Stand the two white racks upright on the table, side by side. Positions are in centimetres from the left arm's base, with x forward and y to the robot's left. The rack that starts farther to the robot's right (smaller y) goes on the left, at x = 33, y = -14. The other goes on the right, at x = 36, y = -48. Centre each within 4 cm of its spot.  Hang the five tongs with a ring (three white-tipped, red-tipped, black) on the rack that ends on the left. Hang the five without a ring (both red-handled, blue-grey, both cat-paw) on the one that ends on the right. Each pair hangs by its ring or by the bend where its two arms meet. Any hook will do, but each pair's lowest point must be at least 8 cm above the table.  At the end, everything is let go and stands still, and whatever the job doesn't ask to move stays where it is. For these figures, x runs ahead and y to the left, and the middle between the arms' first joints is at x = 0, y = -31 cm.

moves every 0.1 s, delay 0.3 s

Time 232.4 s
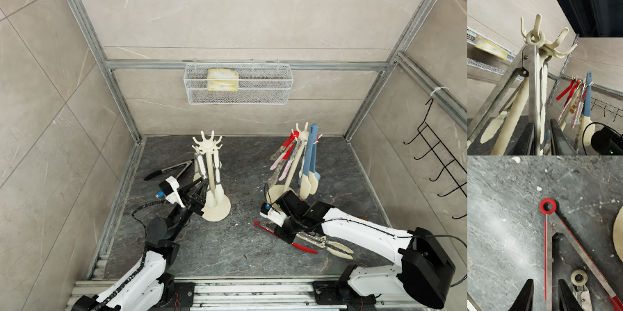C550 R543706330472594517554501584027 L479644348555462574563460433017

L487503481
L485504478
L489510483496501501500
L493515489494502502500
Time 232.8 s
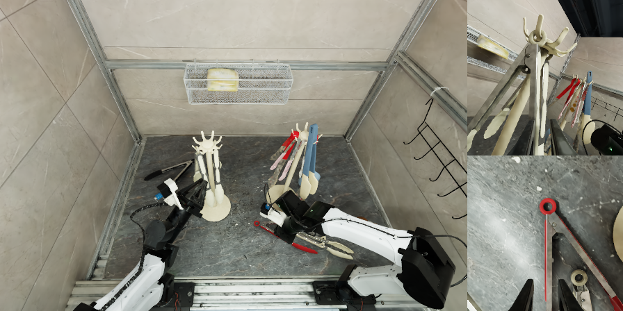C550 R543706330472594517554501584027 L478644346555462575563460434017

L499517498492503502500
L501516502492502502500
L503511502494502502500
L502507501496502501500
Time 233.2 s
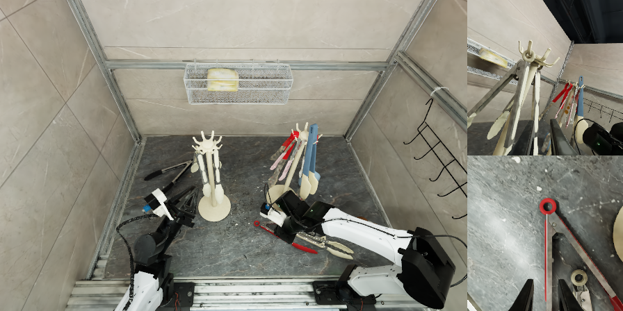C550 R543706330472594518554501584027 L472642338553457573564463432017

L502505501497502501500
L502504501
L501503501
hold
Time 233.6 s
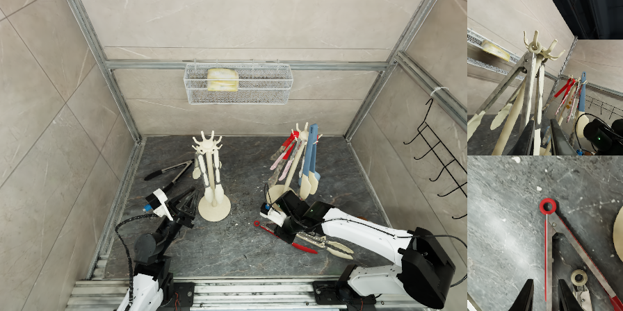C550 R543706330472594518554501584027 L473644338554461574563460433017

hold
hold
hold
hold
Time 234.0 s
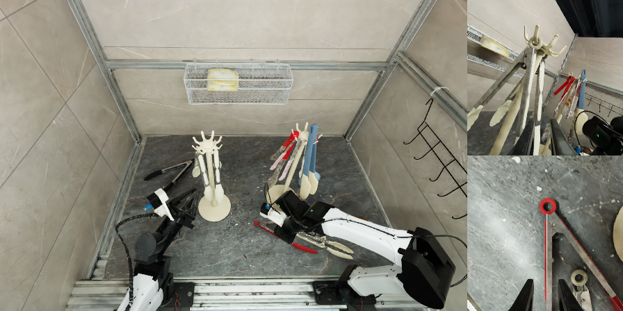C550 R543706330472594518554501584027 L473645339556463574563460433017

R498511503
R497522507500498500500
R497530507
R500533503
R500528501
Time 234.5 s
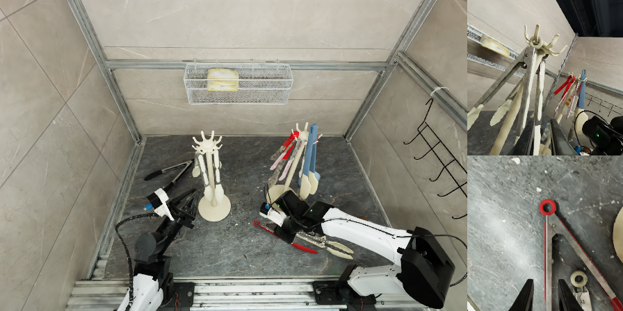C550 R542707330472594518554500584027 L473646339556463575563459433017

R499524501
R499516501
R500510500
R500505499
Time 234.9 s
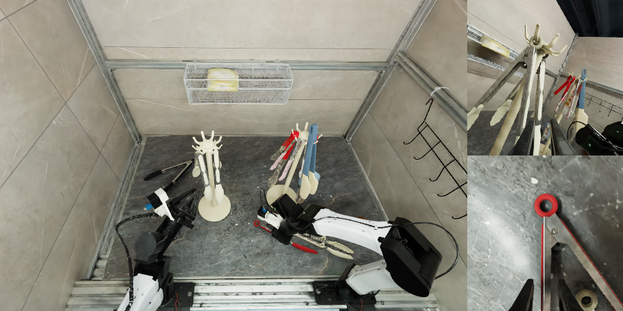C550 R542716331473595517553500585027 L473646339556463575563459433017

R502505498
R503505497498499499473 L500498500
R503504497498500499473
R501502497498500500488 L500498499
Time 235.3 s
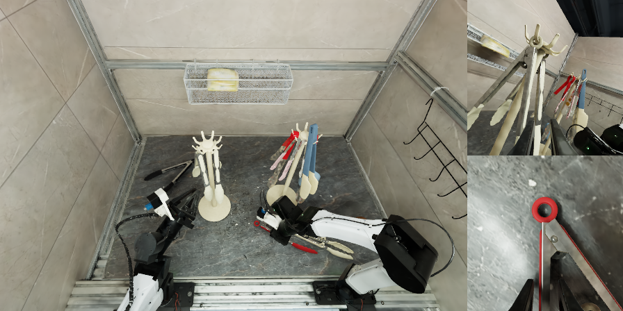C550 R541719332472594518553499585027 L473646339556463575563459433017

R501502497499500499489 L500498499
R501502498499500499489 L500497499
R501490498 L500498499
R501477498 L500497499
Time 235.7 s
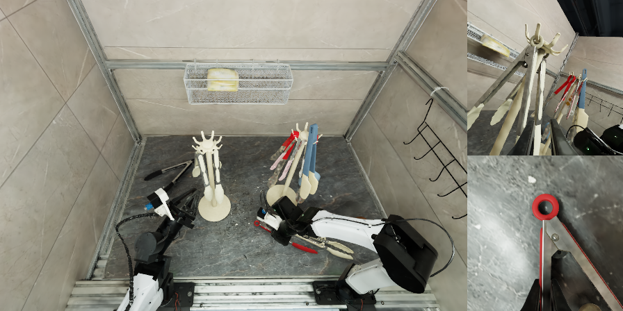C550 R541719332472594518553500585012 L473646339556464575563459434017

R502458497 L500498499
R501440498 L500498499
R499439501 L500498499
R500449499 L500498499
R504471496 L500498499
R505484495 L500498499
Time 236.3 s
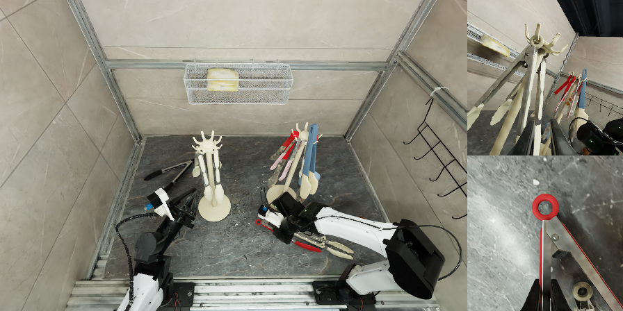C550 R542710331473595516553500585012 L473646339556464575563459434017

R502487498
R498485502502500502490
R496484504503500503490
R495485505503500503490
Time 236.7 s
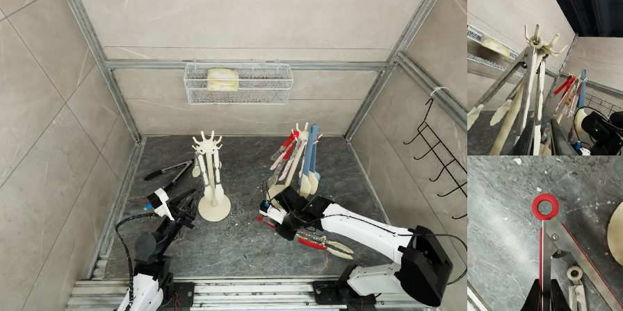C550 R543704330474596515553501585012 L473646339556463575563459433017

R496490504503500503490
R498496502
hold
hold
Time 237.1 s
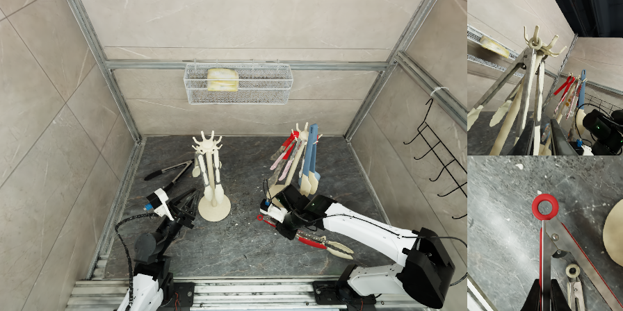C550 R542700331473595516553501585012 L473645339556463574563460433017

hold
R497491495500503503490 L491503510497495503511
R495481490499506505490 L482505519495491506511
R488460488500510510490 L468514536487486513506
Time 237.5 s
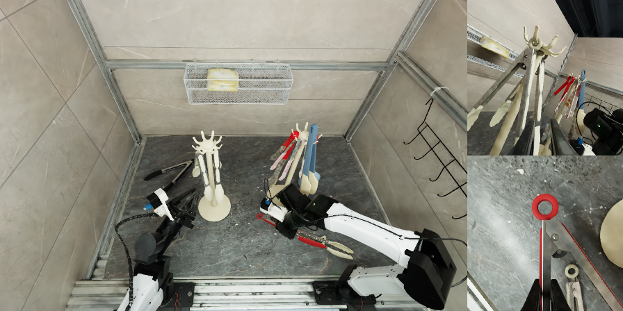C550 R542700331472595517553500585012 L473645339556463574563460433017

R481444487501512515490 L461527548480484518500
R472431496503513519490 L460544556471486524500
R469427503504513521490 L464557557465490526500
R467427511504512521490 L472566555461496528500
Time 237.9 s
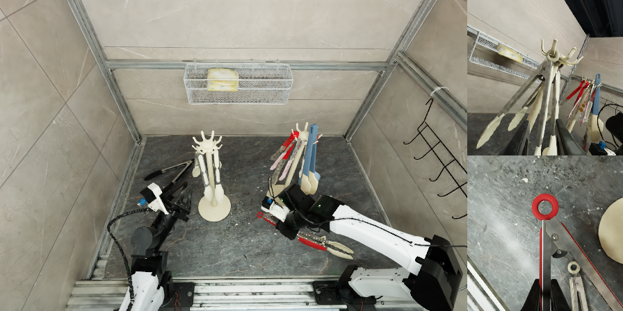C550 R540692329467592520557502582012 L465644345547469583573461444028

R467429516505510521490 L477571552459500529500
R466428519506509521490 L483575548459506530500
R465429520506508521490 L486579545459509530500
R464427520506507522490 L489579541461512531500
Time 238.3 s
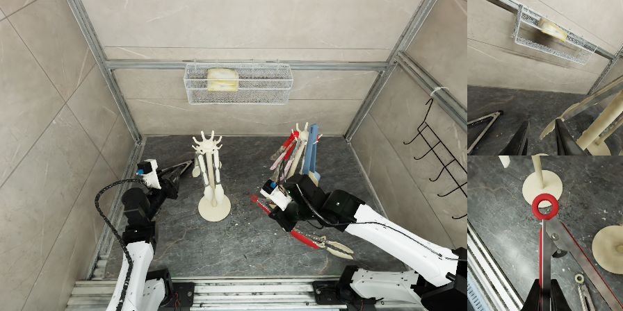C550 R531668331450581531563510577012 L451654366537508593588465468028

R464424521507507524490 L492581538461515531500
R464422523508507525490 L496583535461518531500
R463423524509506525490 L497584532461520531500
R461445526508504521490 L496580523464519529500
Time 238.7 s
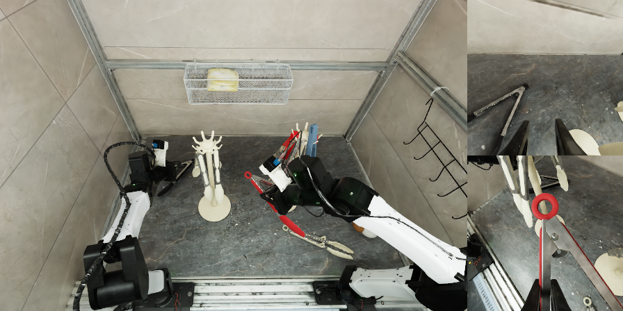C550 R522645336437567540566518573012 L446673386534551579594478473028

R459466527508503516490 L494575513466518527500
R463490522505502511490 L494560499472515522500
R468500517504502508490 L494547492477512517500
R478496511504502507490 L497532484483508511500
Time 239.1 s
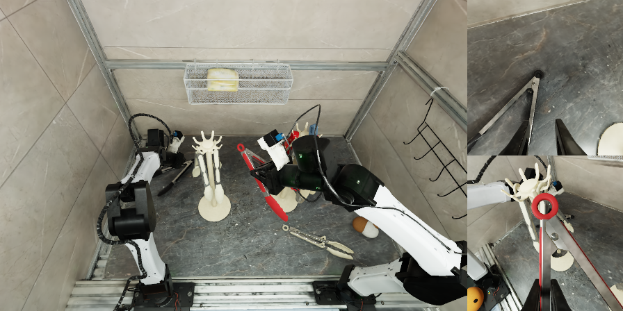C550 R512625342427549547564527572012 L444693405527581552592494462028

R486494509504502506490 L499522483487506507500
R489494508503502505490 L501517484490504504500
R490496508503502504490 L503516487492503502500
R491497507503502504490 L504516488493503501500
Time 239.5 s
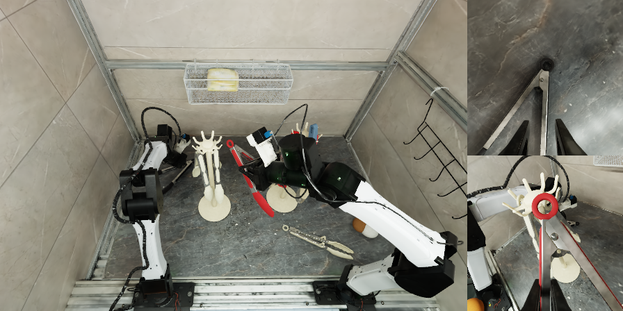C550 R505626345425546547563528573012 L442703408518591536589501454028

R491497507502502504490 L504516489493503501500
R492498506502502503490 L504515490494502501500
R494498505501502502490 L503512492495501501500
R497498503 L501506495
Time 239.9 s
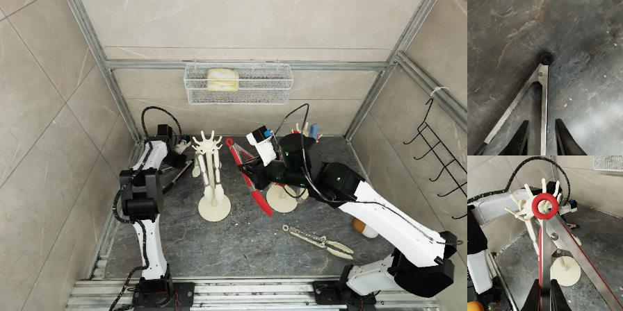C550 R505625346424544548562529573012 L442704406516593533588501453028

R499498501 L500503497
L499502498
L499502499
L499502499
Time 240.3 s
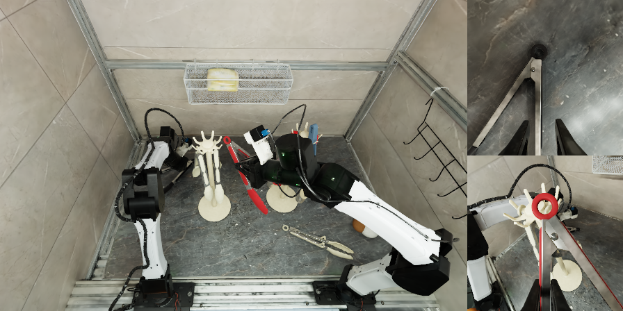C550 R503625347424542550563529572012 L443707404516594529587500451028

L500502499
hold
hold
hold
hold
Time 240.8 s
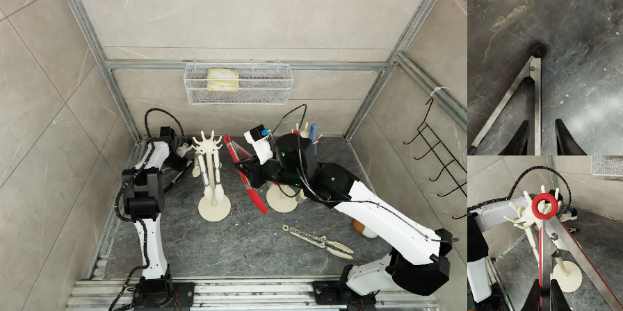C550 R503624347424542550563529572012 L443707404516595528587500451028

R495506499
R489512498
R490512499
R493509501
R498502504
R499498504
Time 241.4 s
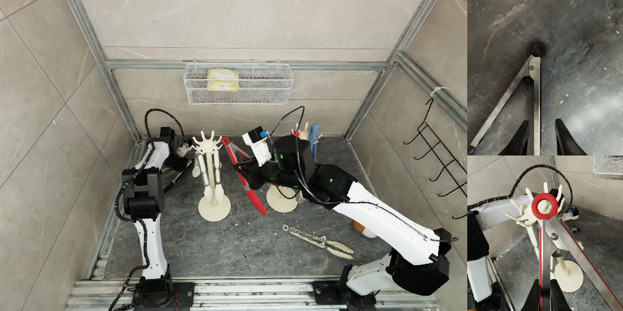C550 R501626346424542549563529572012 L443707404516595528587500451028

R499499503
R499499503
R500500502
hold
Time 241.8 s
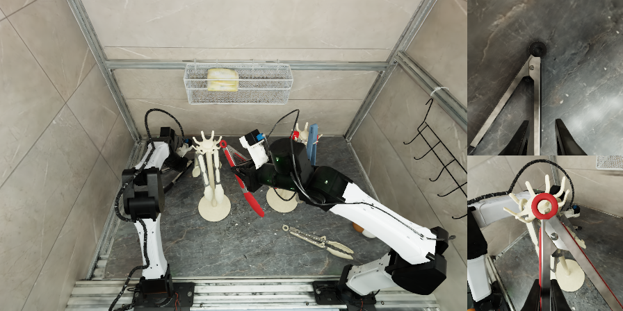C550 R500628346424543549563529572012 L443707404516595528587500451028

R500502501
hold
hold
hold
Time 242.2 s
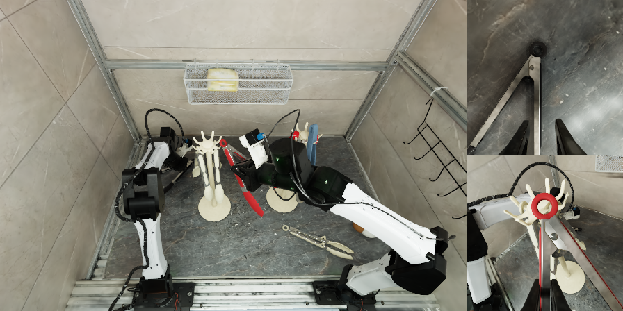C550 R500627346424542550563529572012 L443707404516595528587500451028

R497506502
R495510503499499499490
R493514503499499498490
R493514502499499498490
R495508500
R497502499
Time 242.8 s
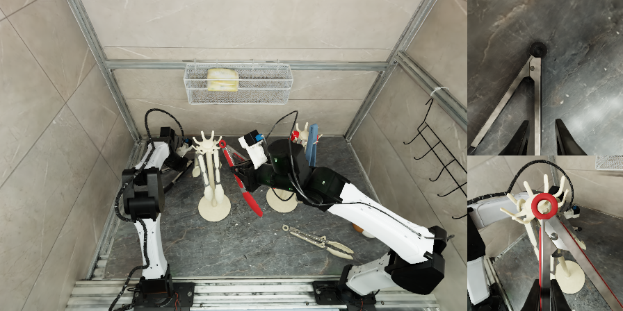C550 R499629347424543550563529572012 L443707404516595528587500451028

R498498499
R499497499
R499498498
R499498498
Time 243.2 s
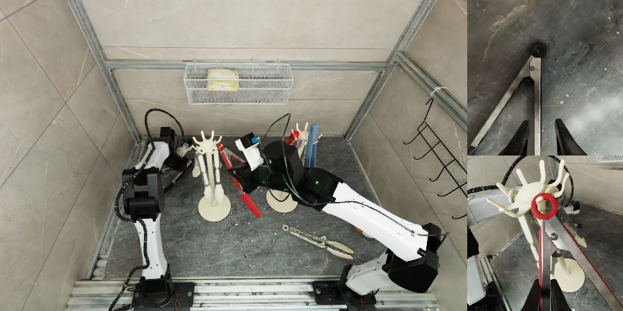C550 R498633348425545549564529571012 L443707404516595528587500451028

R499498498
R499499498
R499498499
R500499499
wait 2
R498501500501500503490
R495503501502501505490
R494505501503502508490
R494502501504502510490
R495499503506503513490
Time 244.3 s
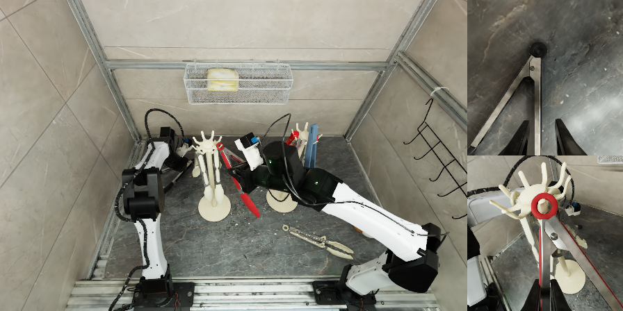C550 R497633348425543549563529572012 L443707404516595528587500451028

R495499503507502515490
R494499504508502516490
R493499505508501517490
R492499505509501517490
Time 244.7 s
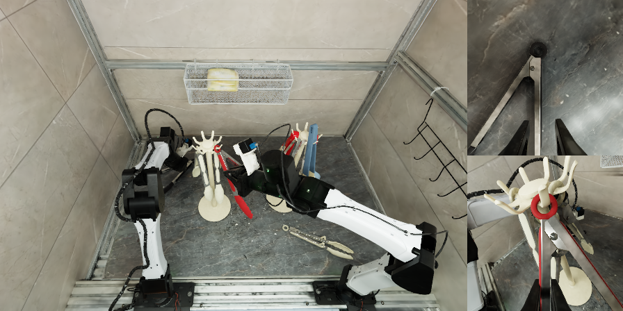C550 R494636349421534551561531573012 L443707404516595528587500451028

R492499505509500518490
R493498505508500515490
R493497505506500513490
R496496503504500509490
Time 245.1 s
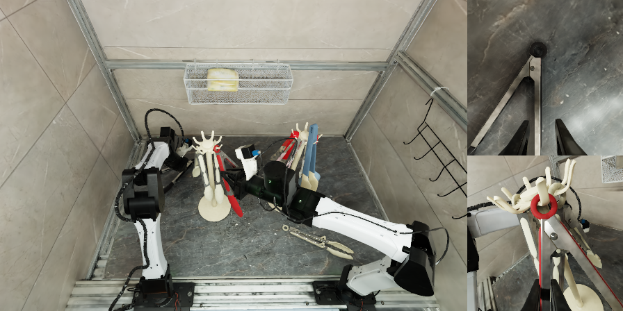C550 R492638350418517554556534575012 L443707404516595528587500451028

R498495502502500506490
R500495501501500504490
R500497501
hold
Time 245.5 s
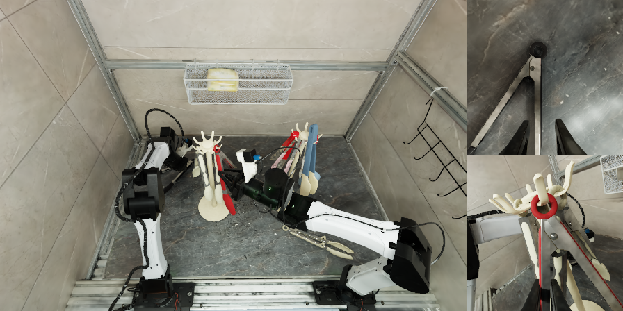C550 R490639351416506555553535577012 L443707404516595528587500451028

hold
R500502501
R500503501
R500503501
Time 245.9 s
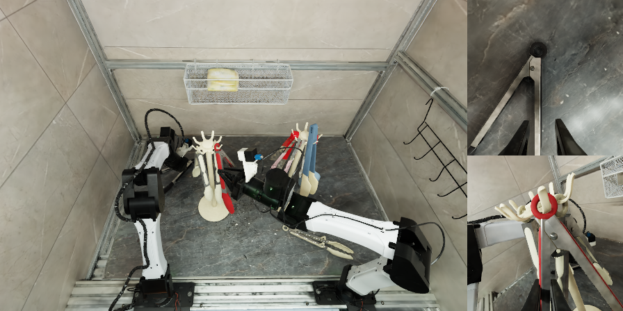C550 R490637351416503555552536578012 L443707404516595528587500451028

R501503501
hold
hold
hold
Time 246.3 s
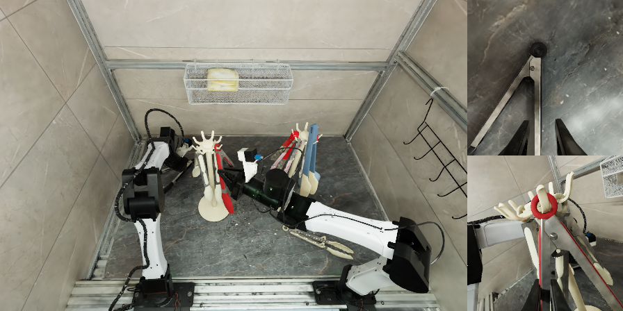C550 R490637351416502555552536577012 L443707404516595528587500451028

hold
R500499500500500500514
hold
hold
R500502500500500499493
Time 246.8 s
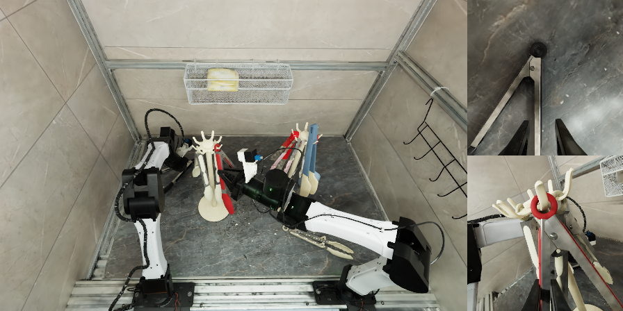C550 R490638351416503555552536577012 L443707404516595528587500451028

R500505500
R500505500
R500505500
R500505500
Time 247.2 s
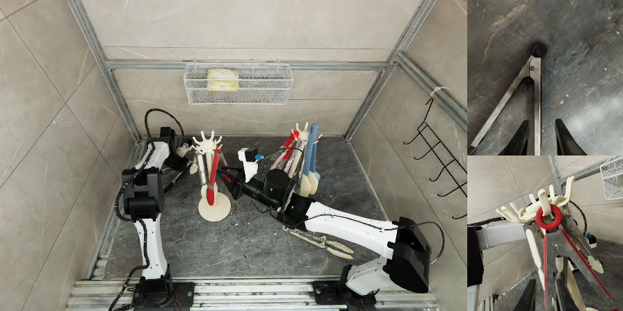C550 R490637351416501555551536578020 L443707404516595528587500451028

R506505496
R513504491
R521503486
R526498482
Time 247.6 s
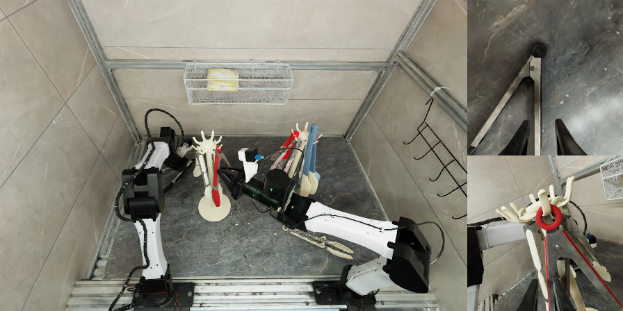C550 R490637351416501555551536578018 L443707404516595528587500451028

R523494484
R519497487
R511501493
R506506496
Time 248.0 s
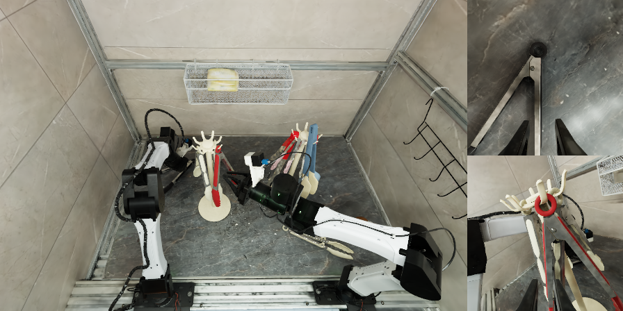C550 R495638347416502555552537577018 L443707404516595528587500451028

R502505498
R502504498
R502503498
R502503499
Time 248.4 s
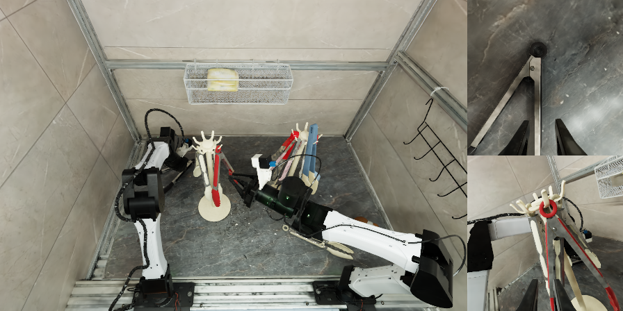C550 R498637345416501555551537578018 L443707404516595528587500451028

R502502499
R502500499
R501499499
hold
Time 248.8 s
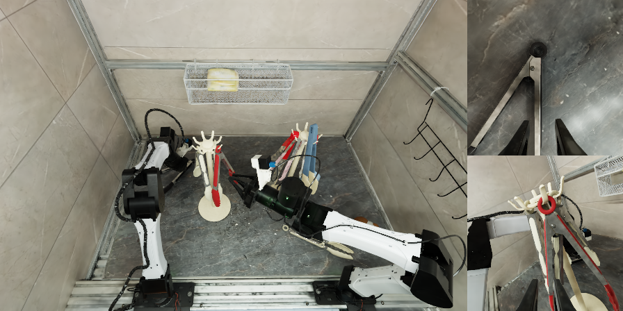C550 R498638345416503555552537577018 L443707404516595528587500451028

hold
hold
hold
L498507503500501500500
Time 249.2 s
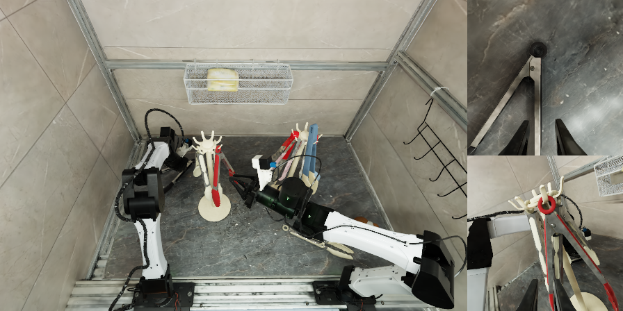C550 R499638345416503555552537577018 L443707404516595528587500451028

L497514506500503500500
L497517507500503500500
L497516509501504500500
L497507509502503499500
L497500508503503499500
L498496507504502499500
L499494507504502499500
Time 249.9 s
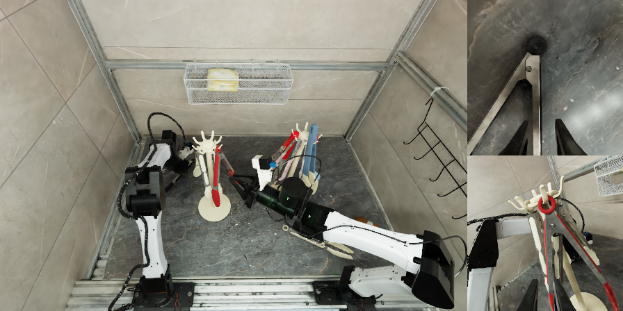C550 R499638345416503555552536577018 L443714404516595525587499450028

L500495507503502499500
L500496505503502499500
L500500504502502499500
L501505504502502499500
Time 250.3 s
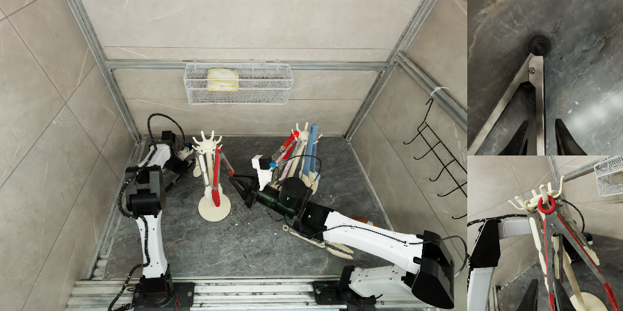C550 R499638345416503555552536577018 L442715405516595526586499449028

L501510503
L501514502
L502515501
L502514502
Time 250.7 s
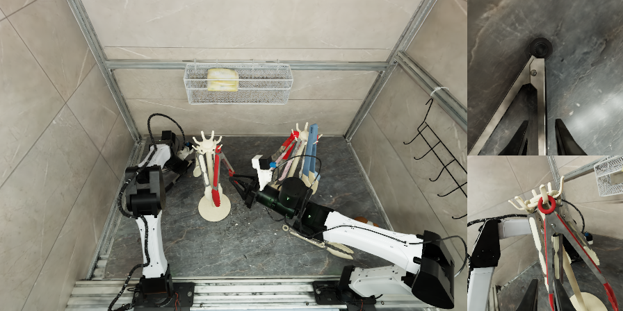C550 R499638345416503555552536577018 L442715406516595527586500449028

L502508503
L501503504502502499500
L502503502
L502503501
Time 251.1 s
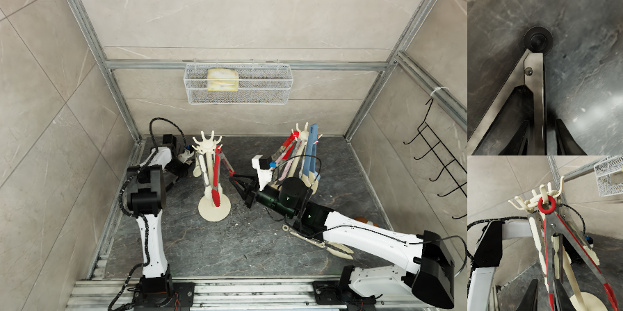C550 R499638345416503555552536577018 L442720405516595526586500449028

L502503501501502499472
L502503500501502499472
L502503499500501499490
L501503498499501499491
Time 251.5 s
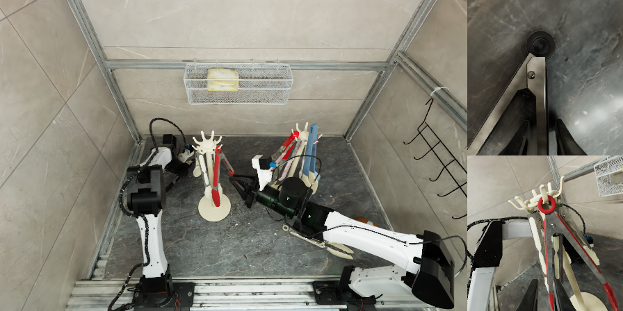C550 R499638345416503555552536577018 L442720406516595528586500449019

L501503498499501499491
L501503498499501499491
L501490498
L501478498
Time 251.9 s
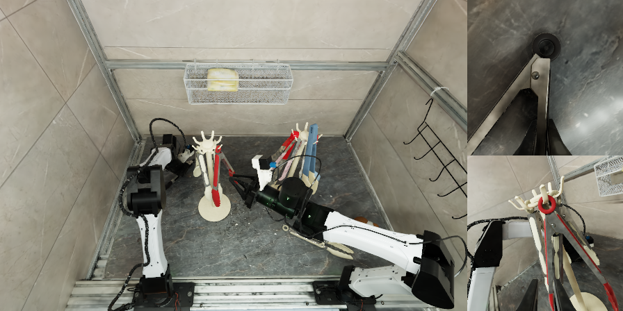C550 R499638345416503555552536577018 L442720407516594529586501449010

L500459497
L499440498
L498435502503499501491
L497436503505499501491
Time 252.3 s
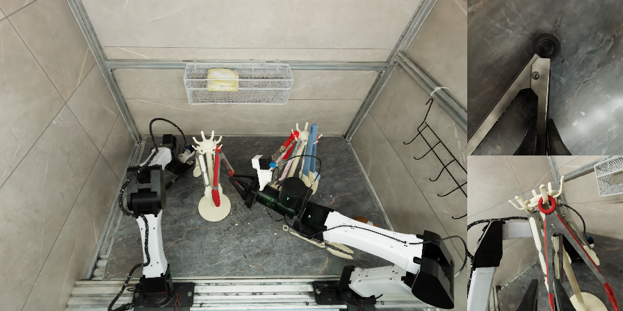C550 R499638345416503555552536577018 L443719405518595527585499447010

L497448501505499501491
L497455501505499502491
L497458504507499502491
L497459507508499502491
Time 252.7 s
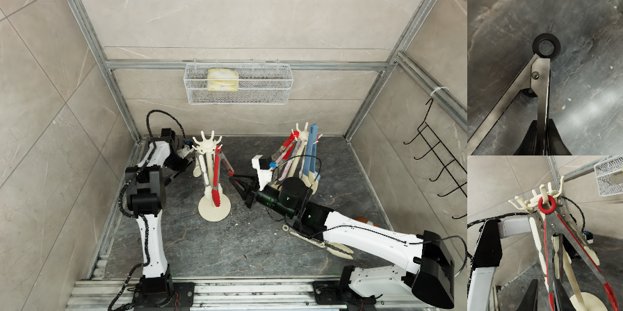C550 R499638345416503555552536577018 L443712404519596522585495447010

L496459509509499502491
L496459510510499502491
L496462510509499502491
L497472507507499502491
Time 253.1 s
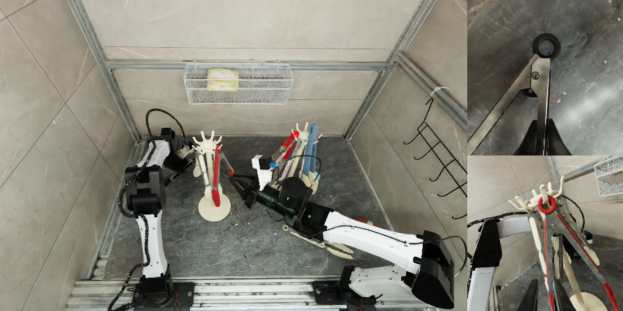C550 R499638345416503555552536577018 L444711403519596519585494447010

L497487504503499501491
L498502499
L498509498
L498509499
